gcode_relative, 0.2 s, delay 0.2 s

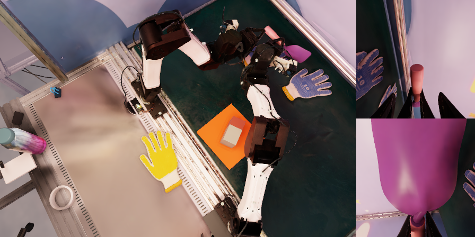R 527 153 156, 97 23 -9, -10 3 -99, 20. L 464 216 165, 99 -2 -12, 12 -5 99, 61. Camera -103 -73 898, 16 24 -96, 83 -56 0

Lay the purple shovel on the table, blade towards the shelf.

T1 G91 G1 X0.0 Y0.0 Z0.0 A0.0 B0.0 C0.0 S0.0
T2 G91 G1 X10.2 Y0.6 Z-1.0 A0.0 B0.0 C0.0 S59.9
